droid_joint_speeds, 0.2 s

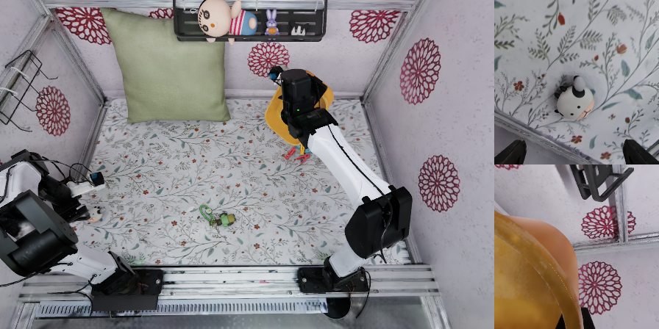R joints 22 95 88 -17 48 -56, 473 -242 353, 85 -46 -25, 8 -35 93, 4. L joints 40 92 65 -65 5 96, 214 468 93, 4 -9 -100, -83 -56 1, 80. Camera -108 -36 890, 51 -2 -86, -1 -100 1

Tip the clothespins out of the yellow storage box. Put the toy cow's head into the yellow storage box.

[0.37, 0.55, 1.09, -2.33, -0.41, 1.99, 1.00, 0.00, 0.00, 0.00, 0.00, 0.00, 0.00, 0.09]
